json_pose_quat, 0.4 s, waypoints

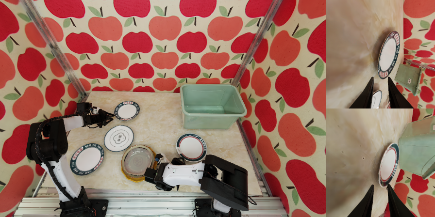R 196 -149 47, 68 -43 -59, 49 -34 80, 30. L 487 277 46, 56 -58 -59, 42 -42 80, 30. Camera -54 -55 793, 63 0 -77, 0 -100 0
{"right": {"position": [0.196, -0.149, 0.047], "rotation": [0.391, 0.789, 0.418, 0.223], "gripper": 0.030}, "left": {"position": [0.487, 0.277, 0.046], "rotation": [0.419, 0.827, 0.336, 0.166], "gripper": 0.030}}

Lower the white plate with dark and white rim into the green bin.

{"right": {"position": [0.217, -0.171, 0.023], "rotation": [0.399, 0.786, 0.420, 0.216]}, "left": {"rotation": [0.419, 0.827, 0.336, 0.165]}}
